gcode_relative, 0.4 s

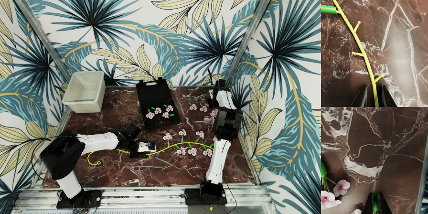R 531 -462 38, 31 -20 -93, 7 -97 23, 9. L 216 -4 15, -7 -54 -84, -99 11 1, 23. Camera -99 -74 880, 60 -2 -80, -2 -100 1

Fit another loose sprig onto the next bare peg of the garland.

T1 G91 G1 X-33.1 Y29.6 Z8.4 A2.4 B1.5 C4.1 S3.0
T2 G91 G1 X-0.8 Y1.4 Z-0.9 A0.0 B0.0 C2.6 S13.5
